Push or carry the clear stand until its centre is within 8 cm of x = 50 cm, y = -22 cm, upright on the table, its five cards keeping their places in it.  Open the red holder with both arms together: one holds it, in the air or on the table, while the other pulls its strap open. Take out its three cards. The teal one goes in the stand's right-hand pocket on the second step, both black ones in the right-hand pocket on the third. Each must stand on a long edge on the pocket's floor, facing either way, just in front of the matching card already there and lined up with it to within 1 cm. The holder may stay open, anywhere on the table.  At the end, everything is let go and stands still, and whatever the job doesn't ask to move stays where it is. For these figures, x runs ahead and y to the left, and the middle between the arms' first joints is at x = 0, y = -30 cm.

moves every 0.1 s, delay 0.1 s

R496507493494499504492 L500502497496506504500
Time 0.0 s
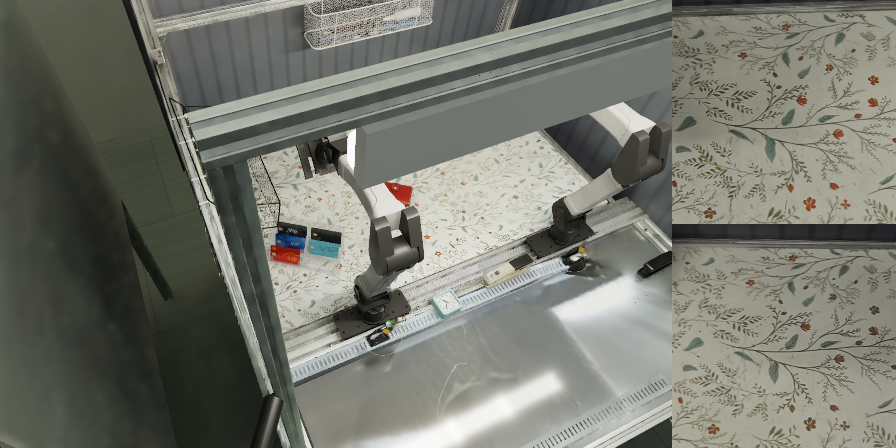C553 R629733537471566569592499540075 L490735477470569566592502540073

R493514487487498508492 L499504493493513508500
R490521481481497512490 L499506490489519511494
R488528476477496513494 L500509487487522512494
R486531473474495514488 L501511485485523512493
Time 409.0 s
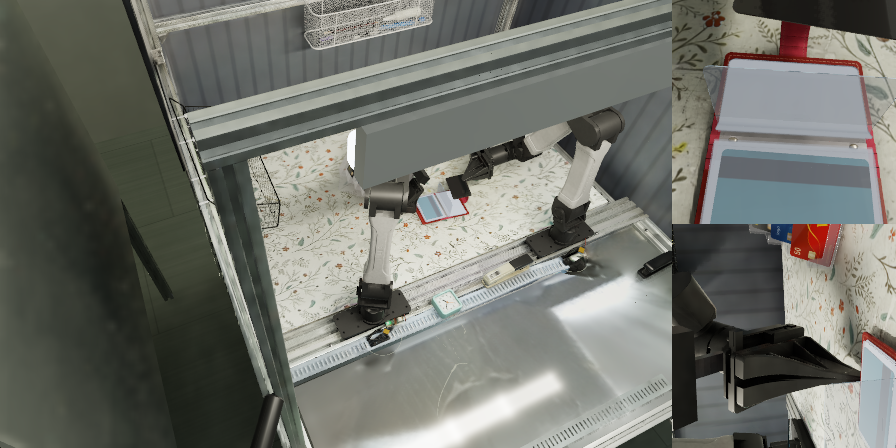C553 R592762494404516475516599501000 L560789483573565520533492406000

R483454504500513511500 L506465517514501497500
R484455503499514511500 L509457520511498489514
R485456502499514511500 L511450520507494483507
R489467504499511509500 L513443518503490478507
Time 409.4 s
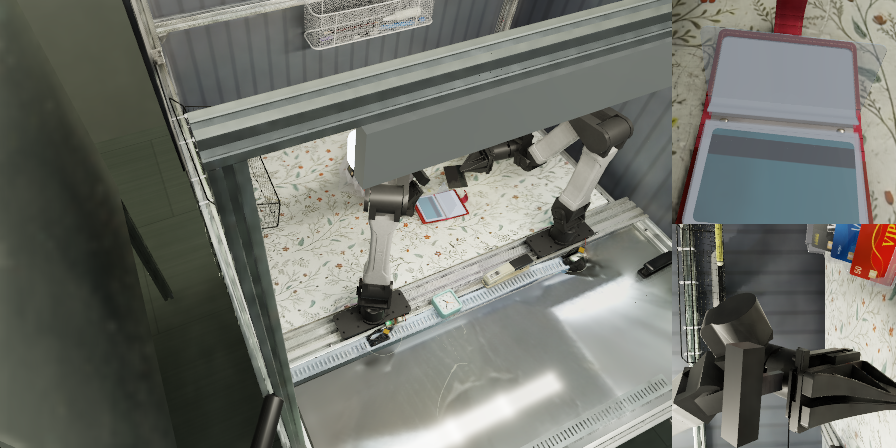C553 R588752493402508484508600501000 L559789480572567520536489407006

R493479506499509506500 L514437518503489474500
R496490507498506503500 L516435517502488472509
R497496505497505501500 L517434517503489471500
R498498503498503501500 L516433517503489471507
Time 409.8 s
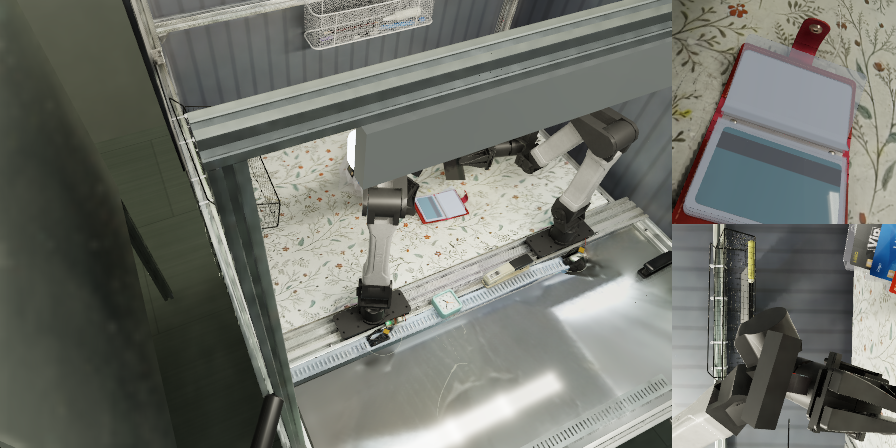C553 R587745494401502489502600501000 L559783478577560523548470418006

R498498502 L515432517504489471505
R499499501 L514431517504489472506
L514430517505489472500
L513430516505490473506
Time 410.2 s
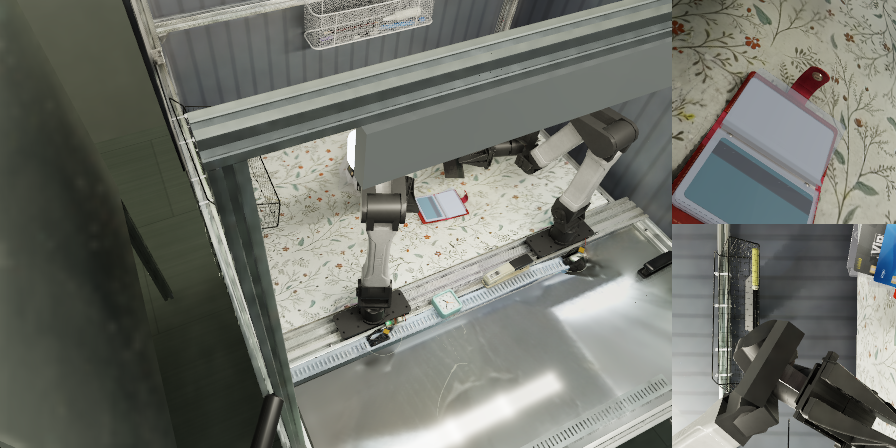C553 R586744494400501492501600500000 L561776476582548531555446437014

L512431515505490473505
L512432514505490473506
R500502500 L511433513505490473500
L511434511506491474506
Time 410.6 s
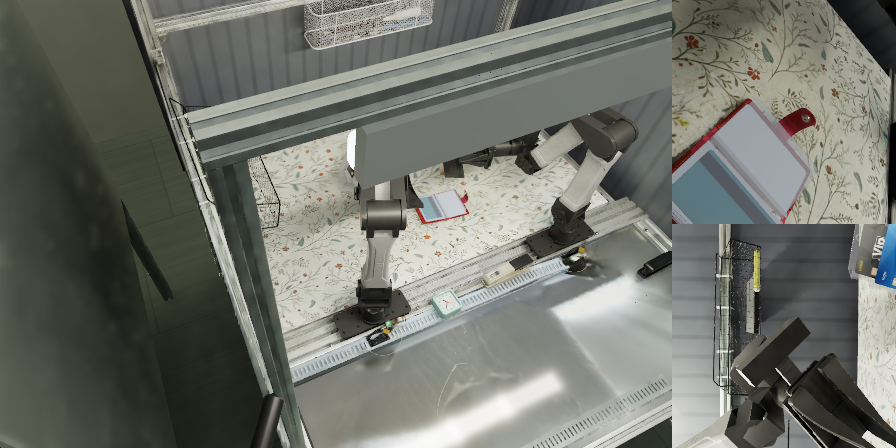C553 R586744494400501492501600500000 L563770476584538539554429454019

L510433511507491475500
L510434510507491475505
L509435509507490476500
L509437508507490477505
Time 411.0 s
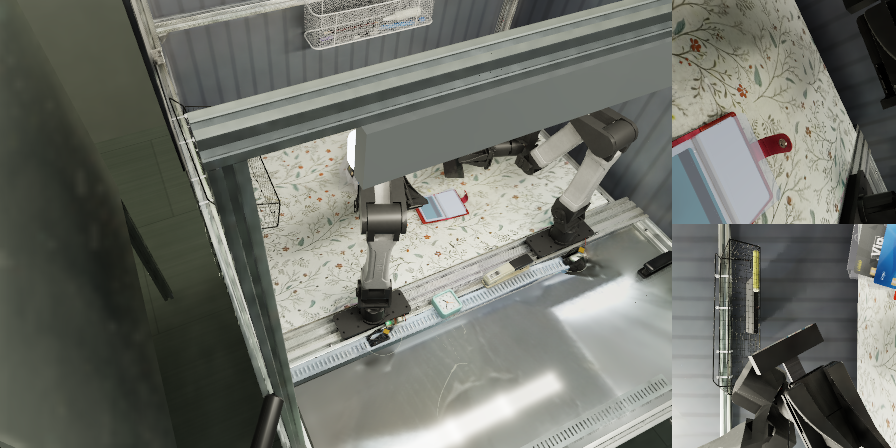C553 R586745494400501492501600499000 L565765475582528550543412478024

L509438507508490478500
L510437506508490478506
L511438504508490478500
L509441505512494483500
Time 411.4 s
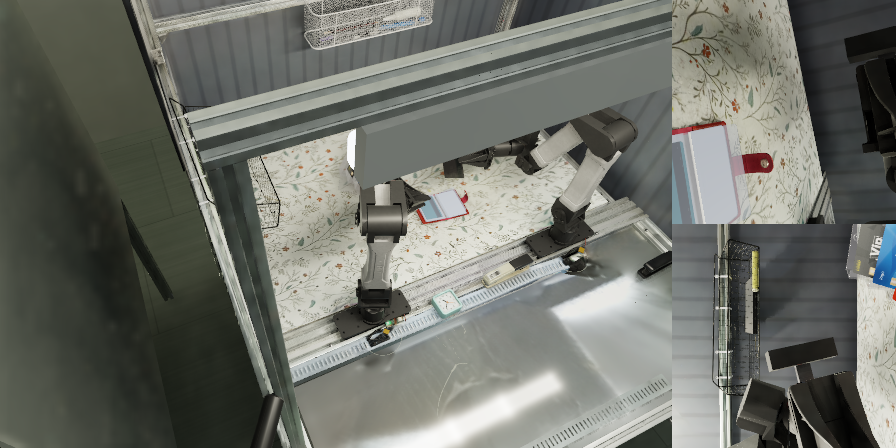C553 R586745494400501492501600499000 L566762475576522561529404498030

L508441504513495484500
L507442504513495485500
L508444500512496485500
L509445499511496485506
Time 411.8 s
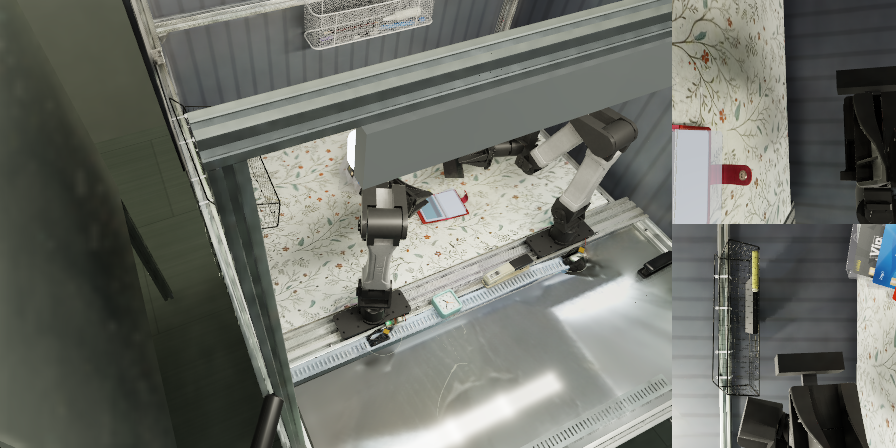C553 R586745494400501492501600499000 L567759475571519568518402509030

L508446499511495484506
L509446498511495484500
L507448499514498488500
L506448500517501491500
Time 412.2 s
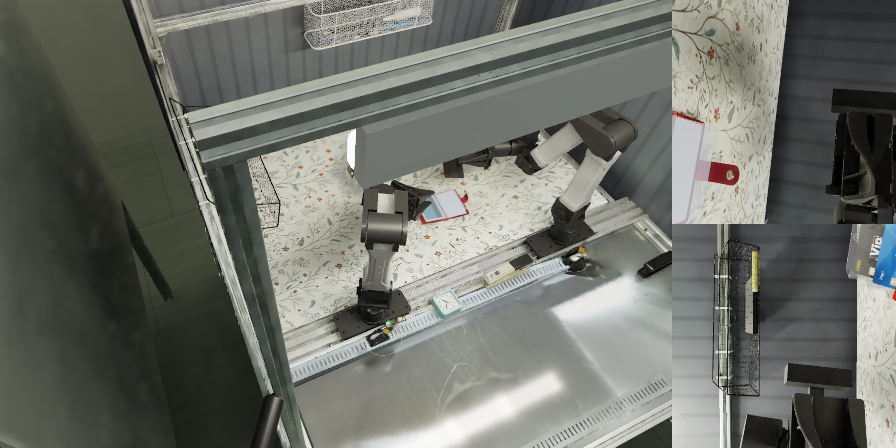C553 R586745494400501492501600499000 L569758474566519573506402519036

L505449501519503493500
L506451499520505495500
L507452498520506496500
L507453497520506496500
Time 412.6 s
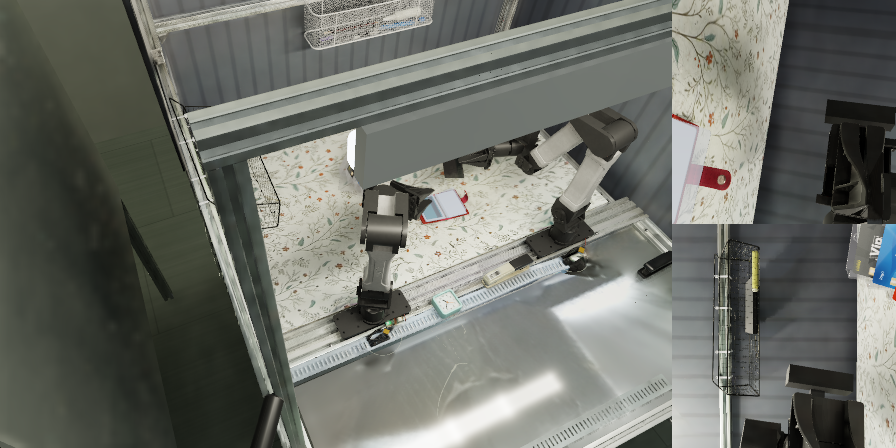C553 R586745494400501492501600499000 L568756475564517575504402519036

L506456498519505496500
L506465499516505497500
L505476500512504498500
L503484500508502499500
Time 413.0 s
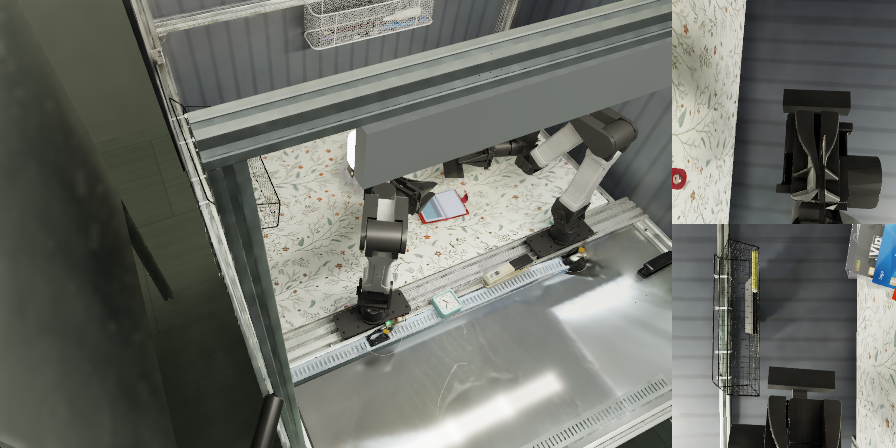C553 R586745494400501492501600499000 L569747475567505574501400506036

L501492500504501500500
hold
hold
hold
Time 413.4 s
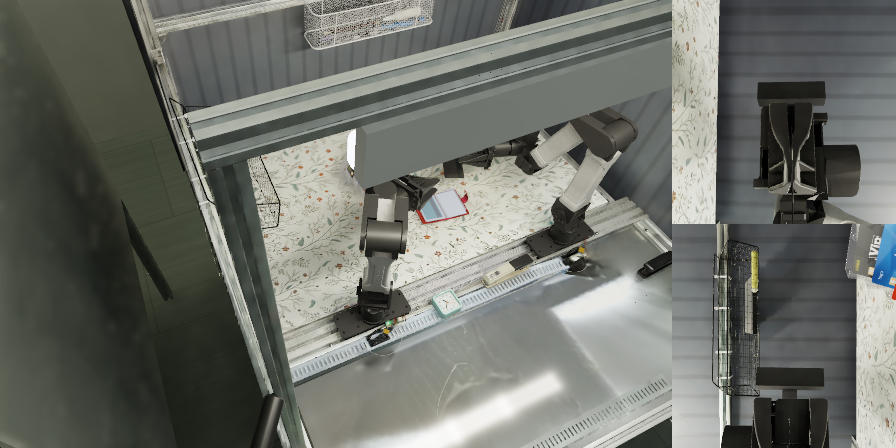C553 R586745494400501492501600499000 L570744474568502573501400502036

hold
L499502501
L499502501
L499502501
L499502501
L499502501
L500503501
L505502506
L509501511
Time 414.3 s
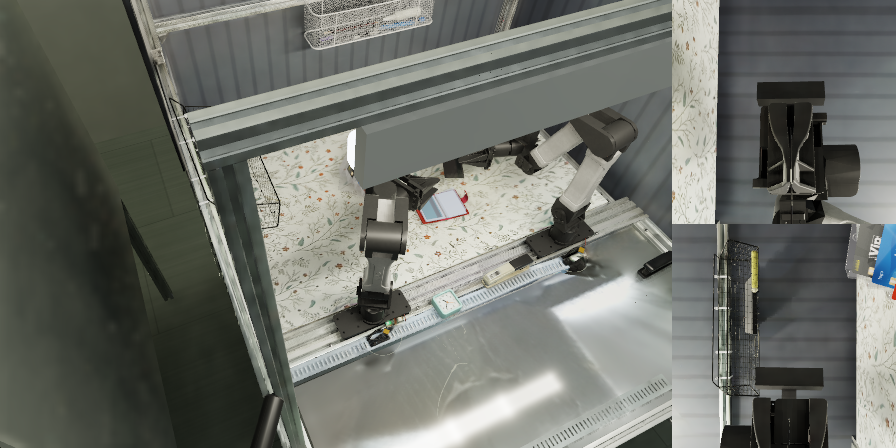C553 R586745494400501492501600499000 L570744474569502573501400502036

L513501515500500500493
L514505517499499500493
L513506517498498500493
L511504515
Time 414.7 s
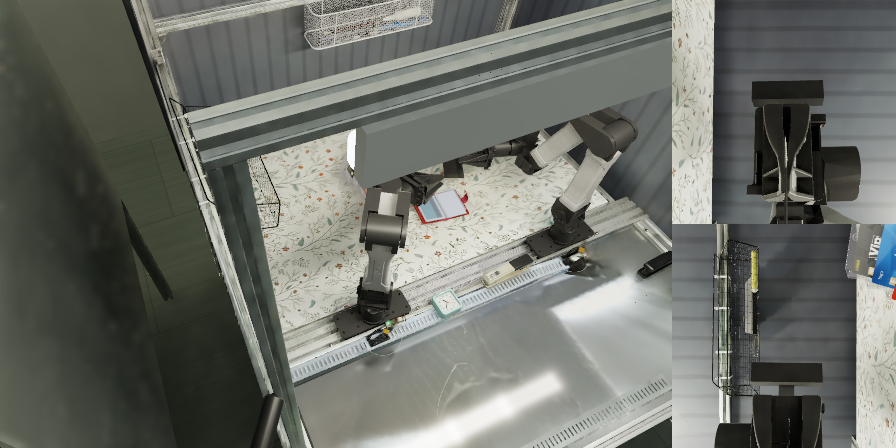C553 R586745494400501492501600499000 L574744478570502572501400503027

L508501514
L504503510
L504505509
L505506508
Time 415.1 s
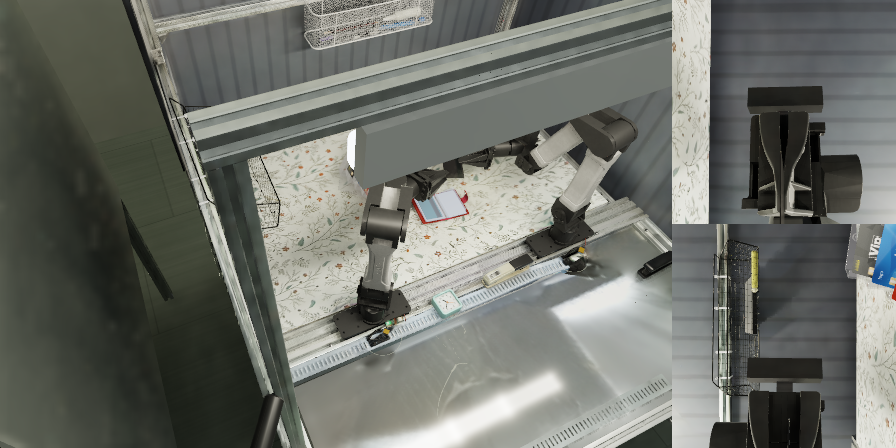C553 R586745494400501492501600499000 L577743481569502572501400502024

L506506509
L506505509
L506504508
L504505506
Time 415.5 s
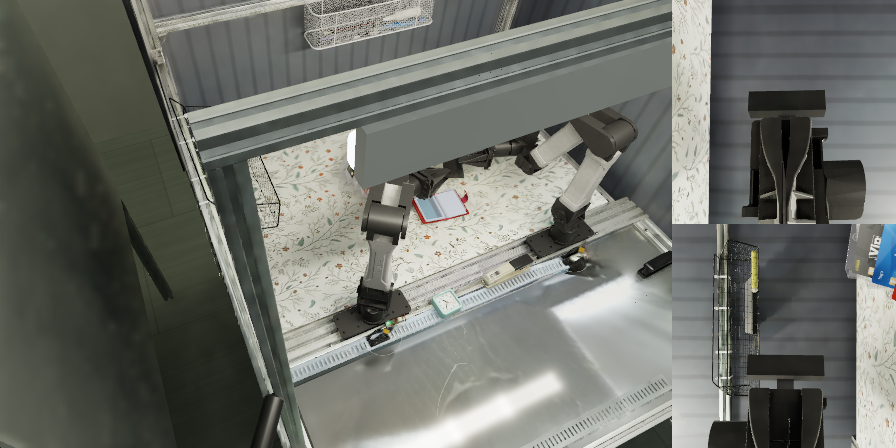C553 R586745494400501492501600499000 L579743484569502573501400502024

L502505504
L501506503
L501506502
L501506502
L501506502
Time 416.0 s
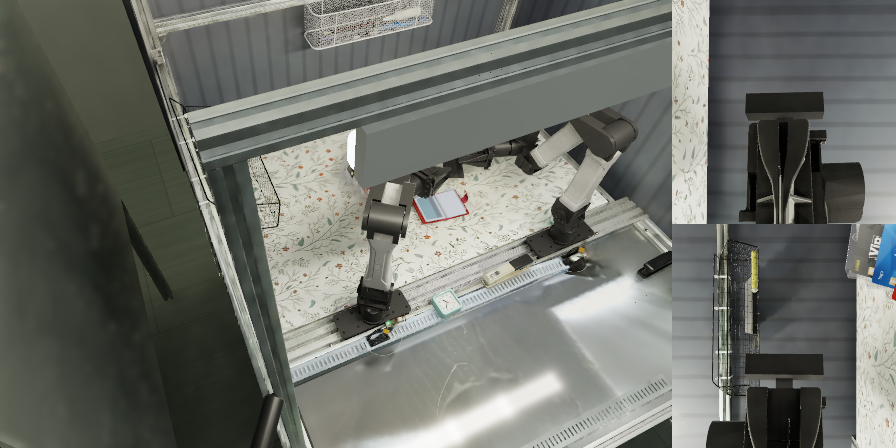C553 R586745494400501492501600499000 L579743484569502573501400502024

L501505501
L500502501
hold
hold
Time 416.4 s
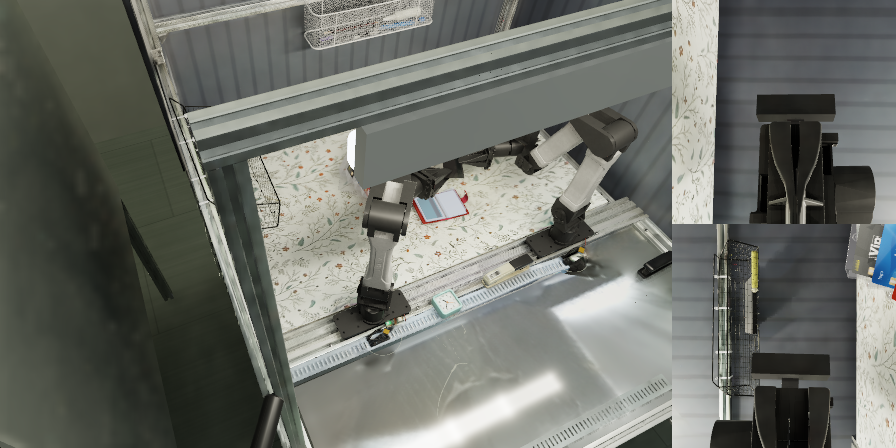C553 R586745494400501492501600499000 L579745485568503573501400504024

hold
hold
hold
hold
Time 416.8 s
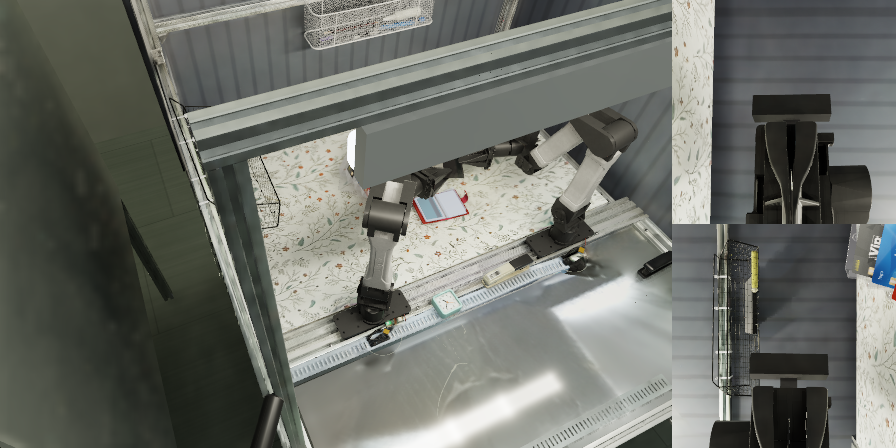C553 R586745494400501492501600499000 L579744485568502573501400502024

hold
L500500500500500500476
L500499500500500500476
L500499500500500500488
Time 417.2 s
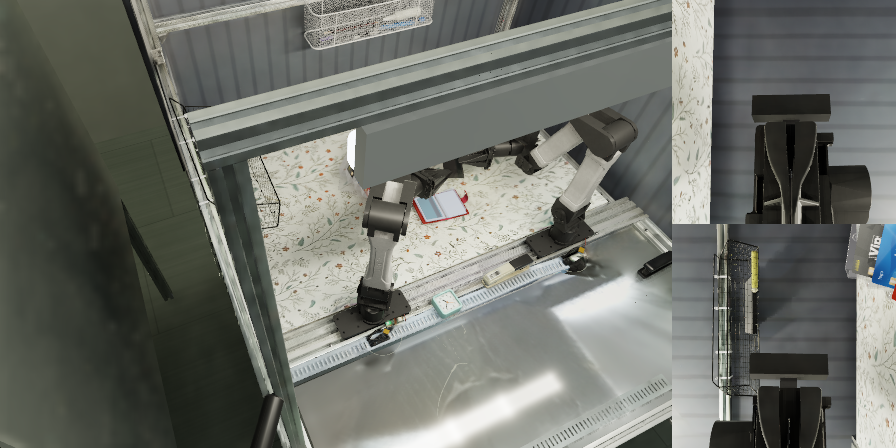C553 R586745494400501492502600499000 L579744485568502573501400502000

hold
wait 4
R500500500500500500518
R500499500500500500518
R500499500500500500516
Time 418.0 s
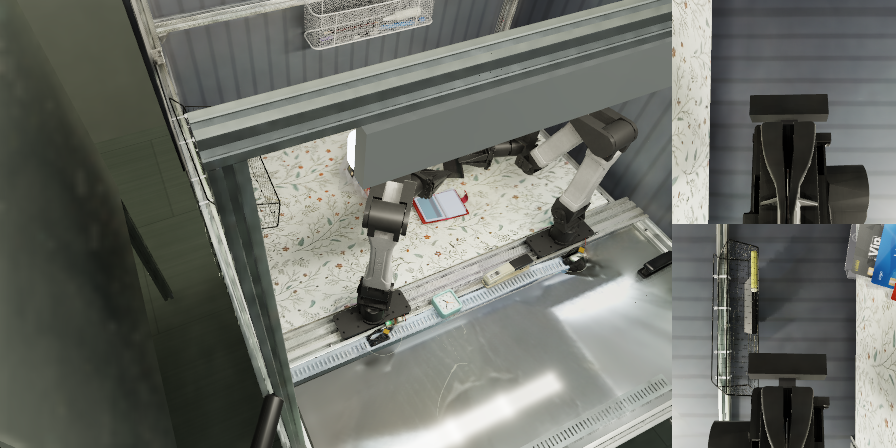C553 R586745494400501492502600499021 L579744485568502573501400502000

hold
hold
hold
hold
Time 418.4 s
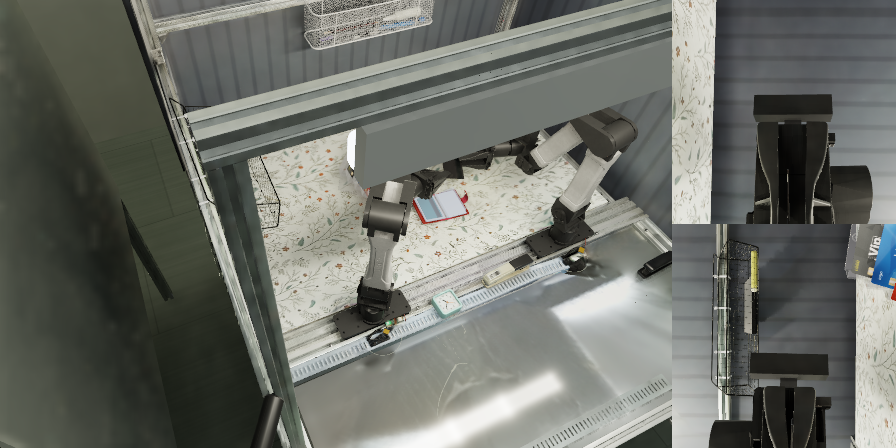C553 R586745494400501492502600499019 L579745485568503573501400503000

hold
hold
R512499501
R525499503
R531502502506497499500 L490495495502501507500
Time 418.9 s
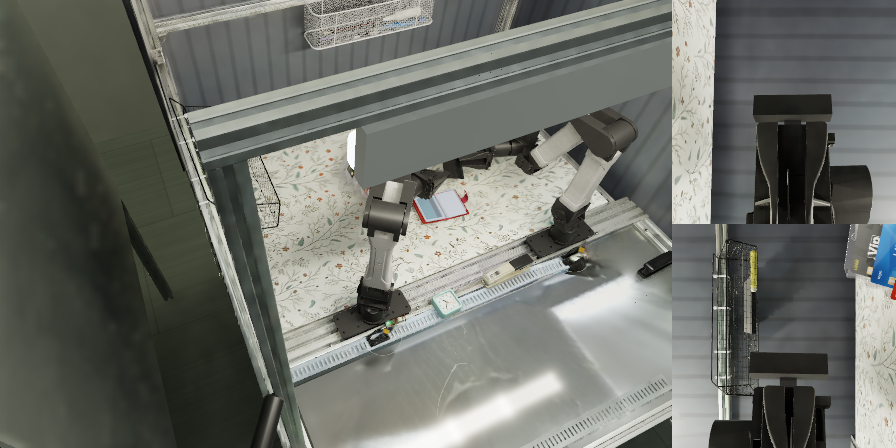C553 R588744496400501493501600500019 L579744485568503573501400503000

R532508497510493497500 L480491490504502514500
R520515490515488495500 L473491499507503521500
R510517488518485493500 L471497510507504525500
R504518491521485493500 L473512519503505528500
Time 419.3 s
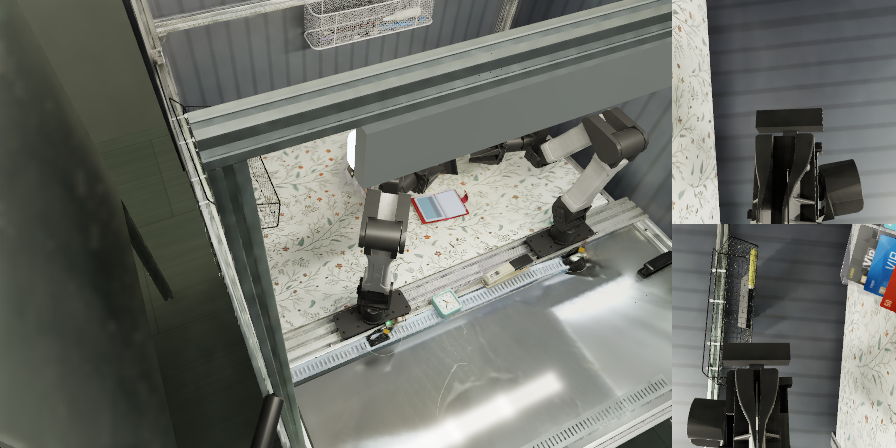C553 R595745497401506488504599514019 L572736486566504575515401492000

R503519491522485493500 L473522519499505530500
R504523489521485493496 L473524518499506530500
R504526486521485492500 L473523518500506530500
R504526486521485492500 L472524520500506529500
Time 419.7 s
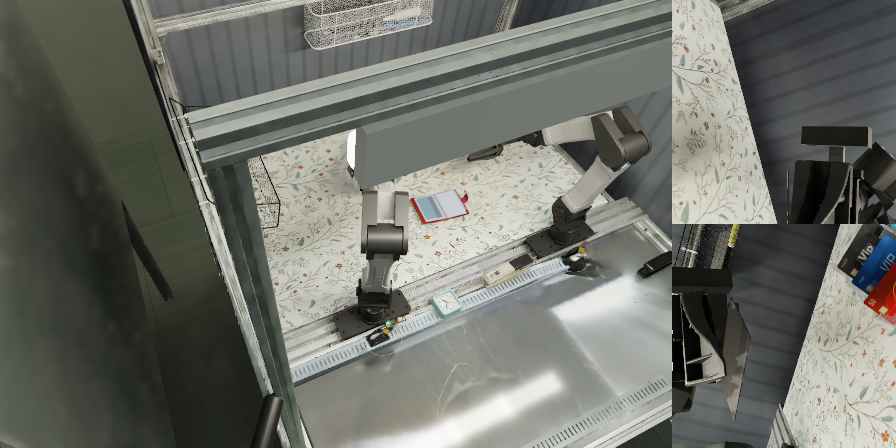C553 R594747498404516479507592539012 L562734496564517575542410485000

R504528487521486492500 L471527520499506529500
R504528490521487491500 L469527521499506529500
R504528492522487491500 L468525522500505529500
R503526494523488491500 L467524523501505529500
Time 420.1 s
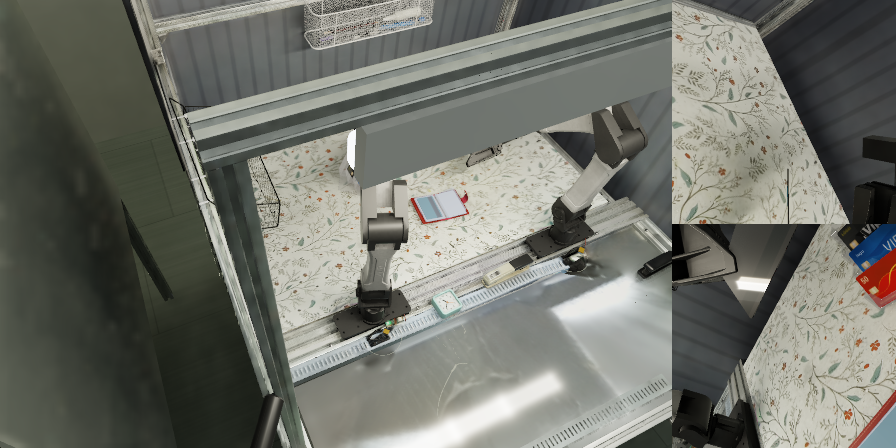C553 R594751496408526471506582557015 L554735504560529575562424480000

R502526496524488492500 L465524524502504528500
R503522497518491493500 L472524517500503521500
R501521499517491493495 L471525518500502521500
R500522501518491493495 L469524521500502521500
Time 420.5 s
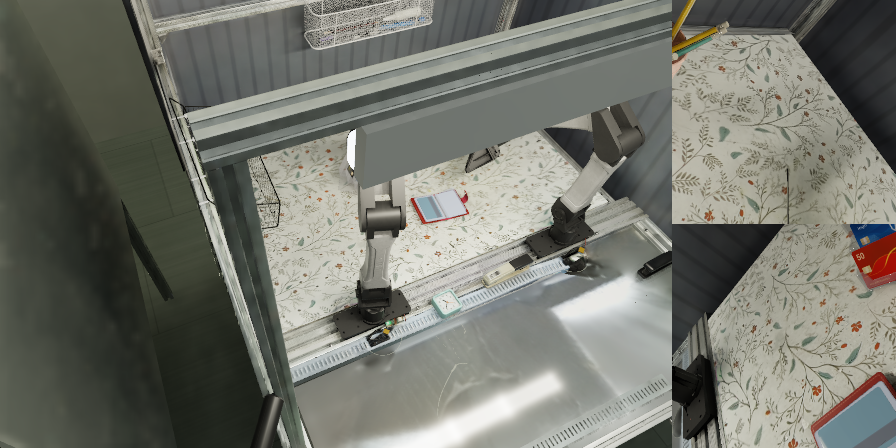C553 R594755495413538468503569573013 L546737512554538575577442474000

R499519501516492494500 L472520521500502519500
R498520501517492495500 L468519524501502520500
R497521503518492494500 L466520524501502521500
R496519503517493495500 L469519523501501518500
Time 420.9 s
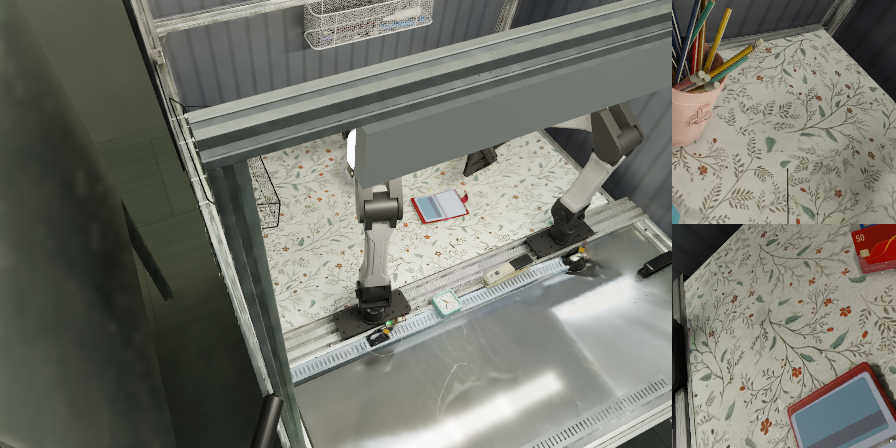C553 R593759494418547467499557582009 L538738519548545576586459470000

R495520504518492495500 L467521525501501519500
R495520505520492495500 L465521526501501520500
R495518506519493496500 L469520525501501519500
R494520506521492496500 L471527521499501517500
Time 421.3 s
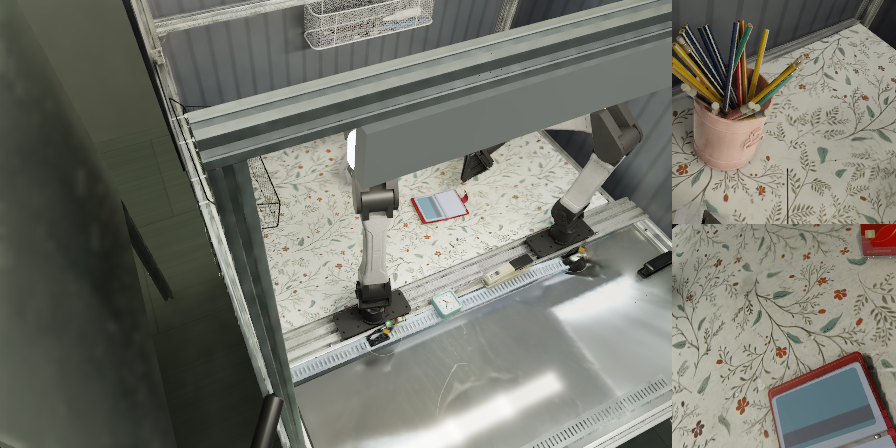C553 R592764492424557468493542591009 L528739529539549578592479467000

R494520507521492496500 L476534516496502514500
R495518506518493496500 L481534513495502510500
R496518506517493496500 L487536509494501506500
R497518506516494496500 L492534504493500503500
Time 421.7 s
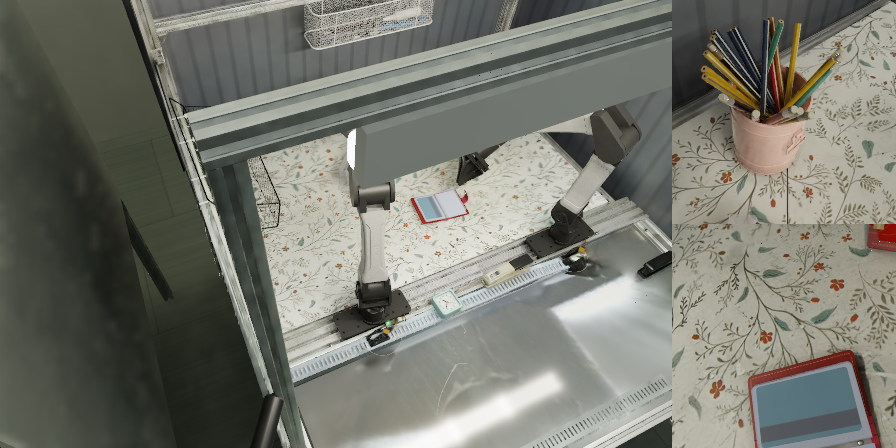C553 R590767493428563472487528595009 L523744533535553577593489466000

R497518505515494497500 L495531503494500502500
R498518504513495497500 L496528503494500501500
R500516504510496497500 L497524502495500500500
R500517503510496497492 L497520502496500500500
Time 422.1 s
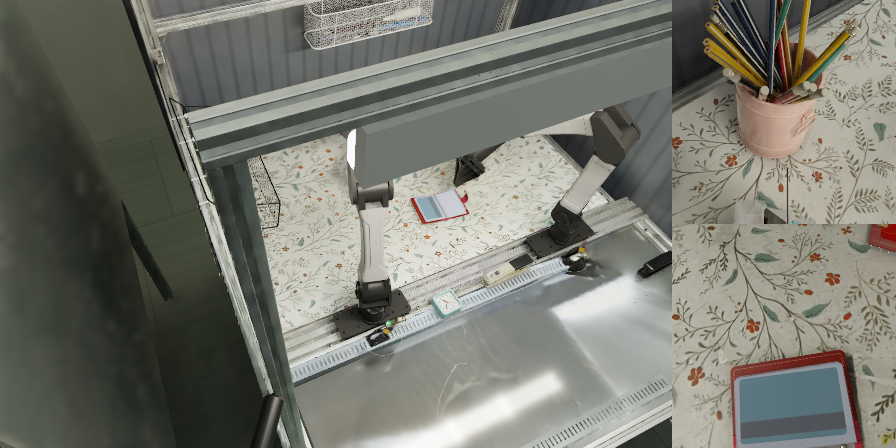C553 R588769494431568476482516597009 L522749534534557575593489466000

R499518502511495497492 L497517502497500500500
R499519501512494496500 L497515502
R499520500513494496500 L497515502
R500518502511496496500 L497515502
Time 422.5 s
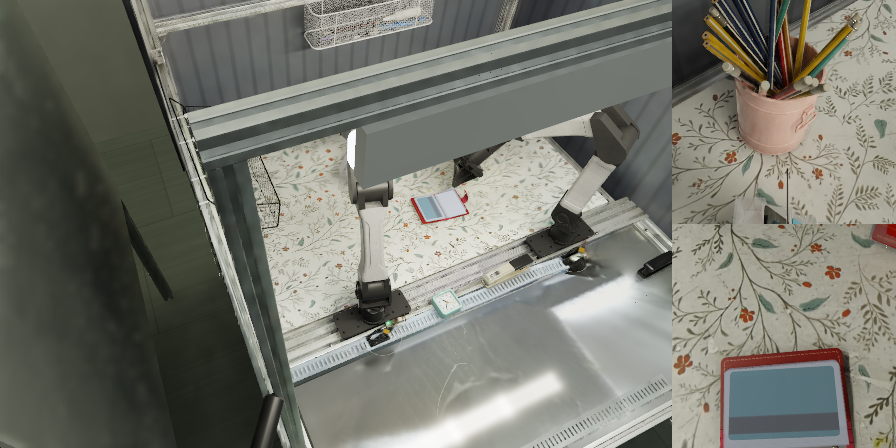C553 R587771494434572479478507597000 L522750534534557575593489466000

R501516502507497497500 L497515502
R502513503504499498500 L498514501
R502512502503499498500 L498509501
R503512501 L498503500
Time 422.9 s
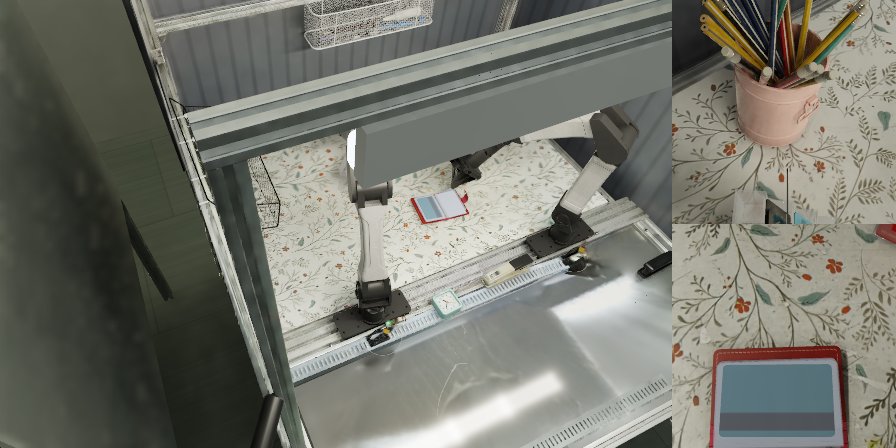C553 R587772494435574483475501597000 L522754534534559573593488466000

R503512500
R503510499
R501506499
hold
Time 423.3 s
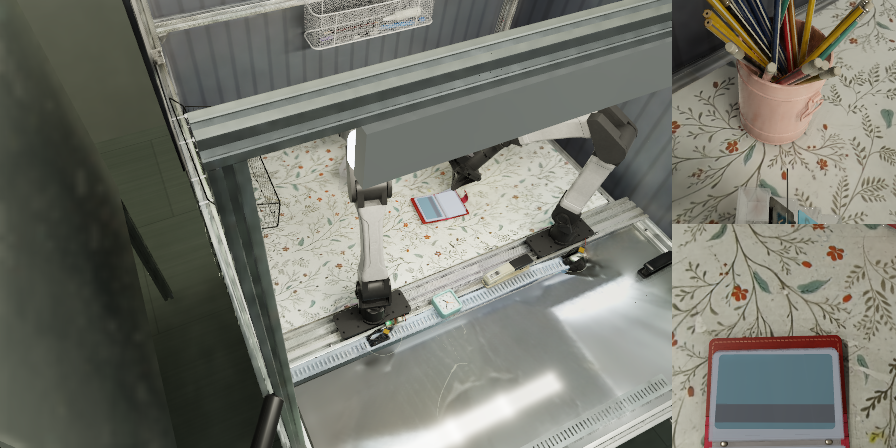C553 R588775494437576483475501597000 L522754534534559573593488467000

hold
hold
hold
hold
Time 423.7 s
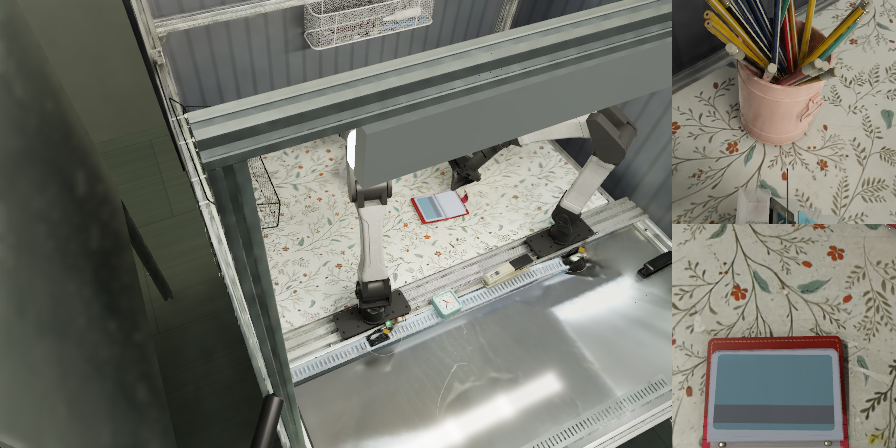C553 R587775494437576483475500597000 L521754534534559573593488467000

hold
hold
hold
hold
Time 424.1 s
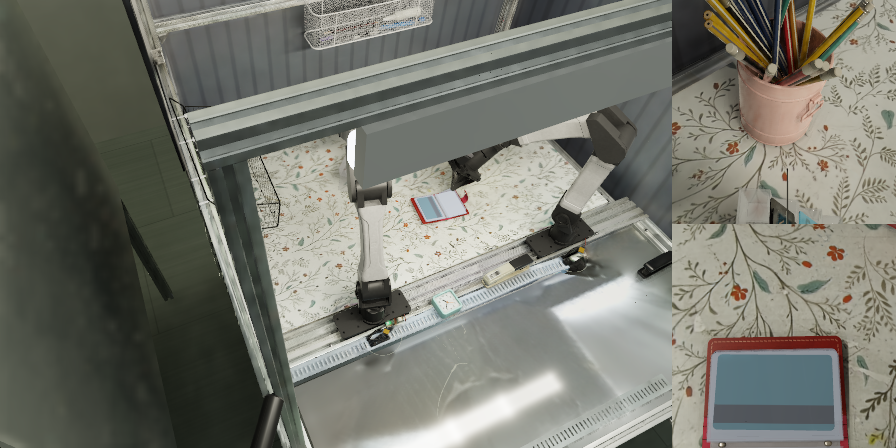C553 R587775494437576483475500597000 L521754534534559573593488467000

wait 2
L501505500499500500500
L501512501497500500500
L501518501496500500500
L502523501495501499500
L502526501494501499500
L503526501494501499500
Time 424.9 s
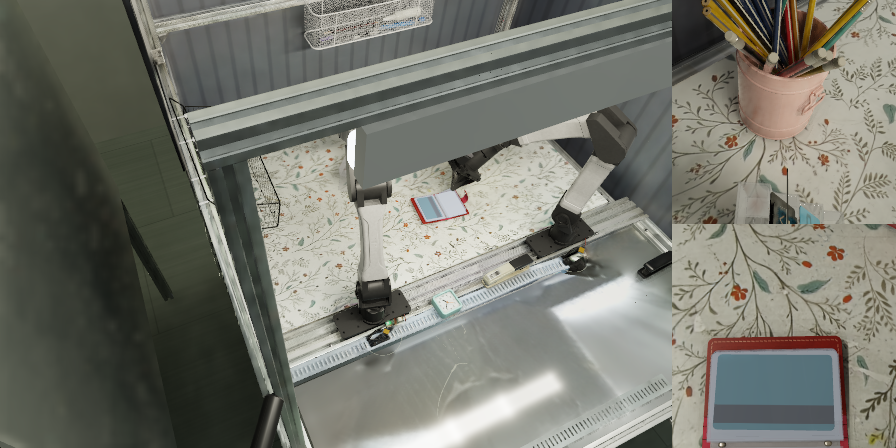C553 R587775494437576483475500597000 L521758534534561571593487467000

L504522501495501499500
L504519500496501499500
L504517500496501499500
L504517500496501500500
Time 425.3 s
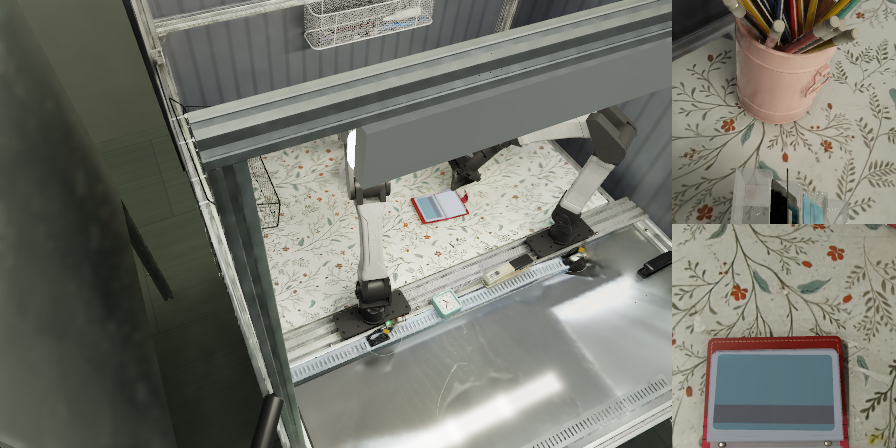C553 R587775494437576483475500597000 L522762534534563570593485467000

L504520500495501499500
L504520500495501500500
L504517500496501500500
L504514500497501500500
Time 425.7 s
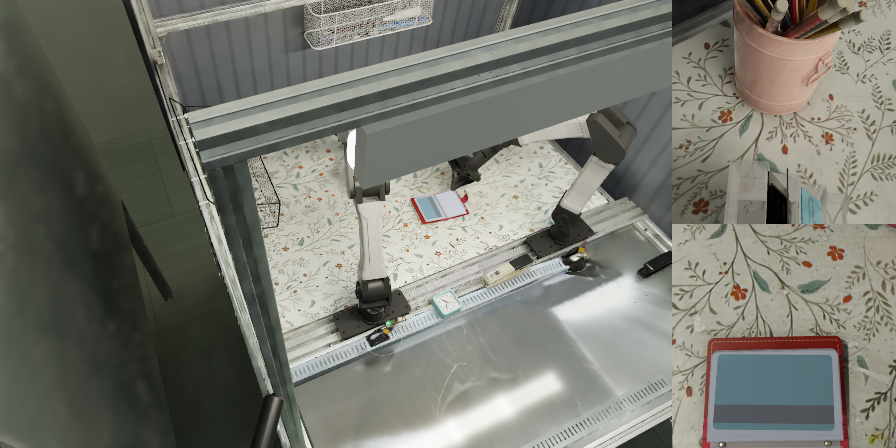C553 R587775494437576483475500597000 L522766534535565568593484467000

L504513500497501500500
L504514500497501500500
L504517500496501500500
L504515500496501500500
